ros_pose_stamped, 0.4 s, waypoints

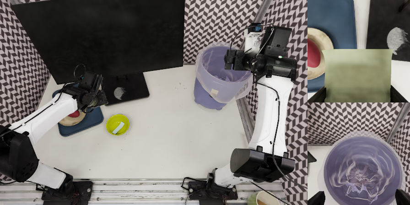R 399 -371 385, 80 0 -60, 0 -100 1, 92. L 362 221 145, 51 14 -85, 35 -93 6, 74. Camera -114 -46 861, 55 -1 -84, 0 -100 1
right_pose: {position: {x: 0.3993, y: -0.3705, z: 0.3845}, orientation: {x: 0.894, y: 0.002, z: 0.448, w: 0.002}}
right_gripper: {position: 0.0920}
left_pose: {position: {x: 0.3622, y: 0.2206, z: 0.1445}, orientation: {x: -0.945, y: -0.179, z: -0.273, w: 0.020}}
left_gripper: {position: 0.0742}

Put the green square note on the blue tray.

right_pose: {position: {x: 0.3993, y: -0.3705, z: 0.3842}, orientation: {x: 0.894, y: 0.002, z: 0.447, w: 0.002}}
right_gripper: {position: 0.0918}
left_pose: {position: {x: 0.3339, y: 0.2306, z: 0.0930}, orientation: {x: -0.964, y: -0.209, z: -0.162, w: 0.030}}
left_gripper: {position: 0.0672}
